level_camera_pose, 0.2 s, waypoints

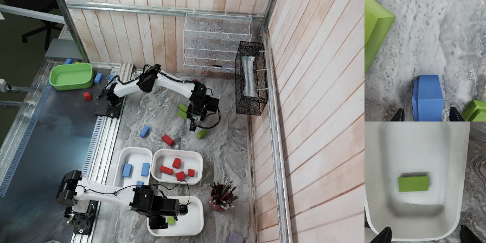R -73 1092 195, 21 98 -3, 3 -4 -100, 73. L 80 1203 724, -2 100 1, -97 -2 25, 48. Camera 1233, 0 86 51, 100 0 0
R482773299521598497503496400073 L520801431498600501403498525048

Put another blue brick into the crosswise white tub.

R482773299521598497504496400073 L520802431498600501403498525048
